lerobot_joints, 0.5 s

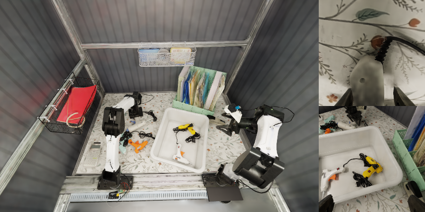R joints -37 74 73 -89 -58 -90, 240 -304 267, 49 69 -53, 82 -58 0, 93. L joints -11 131 105 -58 -3 -22, 458 219 19, 10 2 -99, 21 -98 0, 55. Camera -150 33 875, 64 0 -77, -2 -100 -2
{"right_j1.pos": -37.3, "right_j2.pos": 73.9, "right_j3.pos": 72.7, "right_j4.pos": -88.8, "right_j5.pos": -58.3, "right_j6.pos": -90.0, "right_grip.pos": 100, "left_j1.pos": -11.2, "left_j2.pos": 131.5, "left_j3.pos": 104.8, "left_j4.pos": -57.8, "left_j5.pos": -3.3, "left_j6.pos": -22.1, "left_grip.pos": 59}

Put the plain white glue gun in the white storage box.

{"right_j1.pos": -37.3, "right_j2.pos": 73.9, "right_j3.pos": 72.7, "right_j4.pos": -88.8, "right_j5.pos": -58.3, "right_j6.pos": -90.0, "right_grip.pos": 100, "left_j1.pos": -11.1, "left_j2.pos": 131.1, "left_j3.pos": 103.5, "left_j4.pos": -57.3, "left_j5.pos": -3.0, "left_j6.pos": -22.8, "left_grip.pos": 59}
